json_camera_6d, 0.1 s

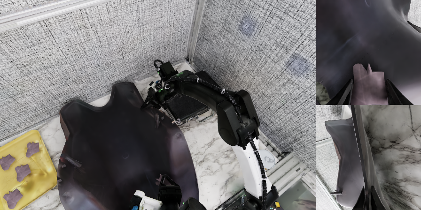R -63 15 748, -78 52 36, 61 50 61, 8. L 22 273 586, -13 -33 94, 13 -94 -31, 50. Camera 752, -1 -53 -85
{"right": {"position": [-0.063, 0.015, 0.748], "rotation": [-0.138, -0.694, 0.707, 0.613, 0.501, 0.611], "gripper": 0.008}, "left": {"position": [0.022, 0.273, 0.586], "rotation": [-0.983, -0.084, -0.166, 0.133, -0.942, -0.310], "gripper": 0.050}}

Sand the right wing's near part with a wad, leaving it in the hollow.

{"right": {"position": [-0.063, 0.015, 0.748], "rotation": [-0.138, -0.694, 0.706, 0.612, 0.501, 0.612], "gripper": 0.001}, "left": {"position": [0.018, 0.276, 0.584], "rotation": [-0.985, -0.079, -0.155, 0.125, -0.939, -0.320], "gripper": 0.011}}
